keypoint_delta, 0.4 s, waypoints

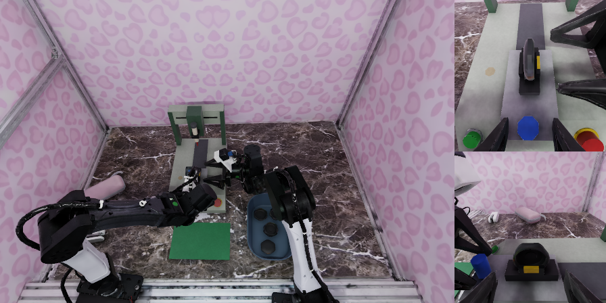R -102 783 528, -100 6 0, 1 3 100, 69. L -142 796 451, 0 64 77, 100 1 -1, 48. Camera 898, -3 78 62, 100 3 0

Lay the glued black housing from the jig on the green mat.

R499499499499499508501497499 L501502500496503499505503499
